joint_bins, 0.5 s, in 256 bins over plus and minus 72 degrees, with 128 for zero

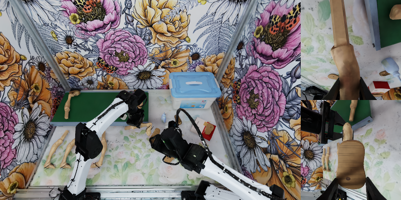R joints 50 58 51 -33 5 66, 212 -72 220, 57 53 -63, -9 -73 -68, 43. L joints -36 130 128 -82 11 -105, 353 10 139, -2 -21 -98, 93 -36 6, 29. Camera -104 -49 901, 65 -1 -76, -1 -100 0

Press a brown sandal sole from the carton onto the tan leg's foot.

128 128 128 128 128 128 108 128 128 128 128 128 128 0
